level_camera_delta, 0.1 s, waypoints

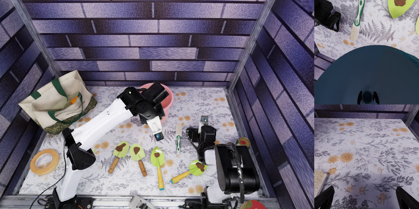R 234 821 507, 8 47 88, 100 -3 -8, 94. L -3 647 457, 27 89 36, -92 35 -19, 17. Camera 881, 0 77 64, 100 0 0

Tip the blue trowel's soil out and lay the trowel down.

L527484524485504464483
